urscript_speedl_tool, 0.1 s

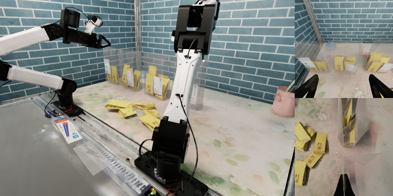R 154 150 795, -43 81 39, 69 1 73, 1. L -226 86 933, 65 27 71, 74 0 -68, 89. Camera 377, 0 39 92, 100 0 0

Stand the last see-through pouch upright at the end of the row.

speedl(in_tool([-0.005, 0.002, 0.009, 0.00, 0.00, 0.00]), a=5) # right
rq_move(144) # right
speedl(in_tool([0.000, 0.000, 0.000, 0.00, 0.00, 0.00]), a=5) # left
rq_move(11) # left
